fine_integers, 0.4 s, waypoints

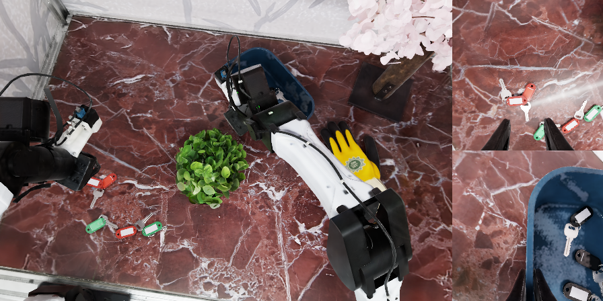R 498 25 50, 48 29 -83, 70 -70 16, 5. L 286 324 129, 26 -8 -96, -29 -96 0, 34. Camera 158 15 766, 30 4 -95, 14 -99 1
49831,2451,5045,-26794,-11872,-8994,513,28571,32398,12929,30362,-4541,4223,3394

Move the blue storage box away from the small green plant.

49837,2426,8127,-26781,-11866,-9012,0,28599,32385,12932,30363,-4555,4219,3409
